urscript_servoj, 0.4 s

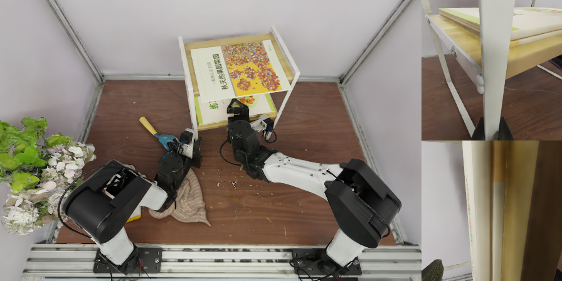R joints 43 109 63 29 38 97, 447 -26 160, 96 6 -26, -25 -8 -96, 92. L joints -32 106 25 71 -9 -2, 377 102 94, 91 -39 -17, -39 -92 1, 11. Camera 9 58 769, 47 0 -88, 1 -100 1
servoj([0.7568, 1.9023, 1.0949, 0.5070, 0.6640, 1.6986]) # right
rq_move(4) # right
servoj([-0.5617, 1.8436, 0.4340, 1.2421, -0.1521, -0.0299]) # left
rq_move(225) # left

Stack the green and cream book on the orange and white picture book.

servoj([0.7577, 1.9428, 1.0596, 0.5837, 0.6725, 1.6937]) # right
rq_move(5) # right
rq_move(242) # left
